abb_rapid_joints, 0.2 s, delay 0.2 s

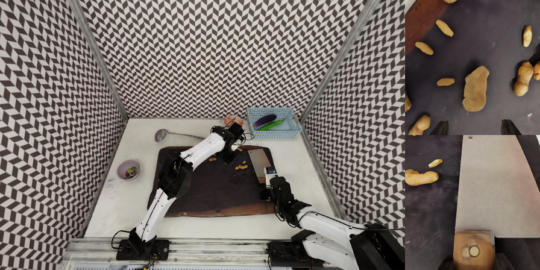R joints 26 64 12 12 14 11, 273 -219 51, 77 9 -63, 13 -99 1, 36. L joints -43 134 123 -63 1 3, 384 -48 86, 18 -18 -97, -71 -70 0, 47. Camera -101 74 865, 63 0 -77, 1 -100 1
T_ROB_R: MoveAbsJ [25.5,64.0,11.8,12.4,14.1,10.5], vmax, fine, tool0;
T_ROB_R: g_MoveTo 36.0;
T_ROB_L: MoveAbsJ [-42.9,134.4,122.7,-63.0,0.6,2.6], vmax, fine, tool0;
T_ROB_L: g_MoveTo 46.6;

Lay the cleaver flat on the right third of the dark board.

T_ROB_R: MoveAbsJ [25.4,67.1,10.2,18.1,13.4,10.3], vmax, fine, tool0;
T_ROB_R: g_MoveTo 0.0;
T_ROB_L: g_MoveTo 45.1;
